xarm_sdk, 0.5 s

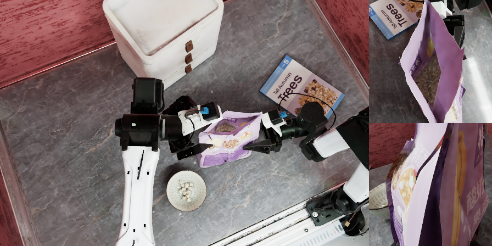R 279 -108 100, 22 97 -8, 95 -23 -23, 55. L 326 15 247, -15 -73 -67, -98 18 3, 91. Camera 177 136 1018, 22 -11 -97, -40 -91 1
right.set_servo_cartesian([278.7, -108.4, 100.1, -108.5, -76.1, 5.4])
right.set_gripper_position(504)
left.set_servo_cartesian([326.3, 14.7, 247.5, 177.8, -48.2, -98.8])
left.set_gripper_position(840)

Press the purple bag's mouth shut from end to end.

right.set_servo_cartesian([278.7, -109.0, 99.3, -110.5, -77.0, 4.5])
right.set_gripper_position(133)
left.set_servo_cartesian([328.4, 12.2, 243.4, 179.0, -47.3, -100.3])
left.set_gripper_position(845)
